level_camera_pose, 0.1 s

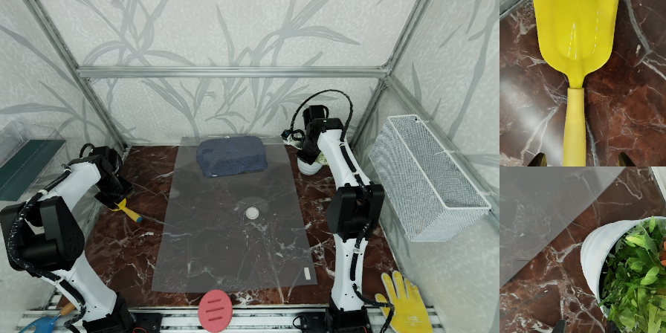R 216 634 572, 5 92 39, 58 -34 74, 28. L -474 712 423, -16 98 11, 53 -1 85, 47. Camera 800, 0 77 64, 100 0 0
R554658393505592539558466574028 L381678356484598511553499585047

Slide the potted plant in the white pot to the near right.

R555659392504593537558468575028 L381678354485599507551501586046
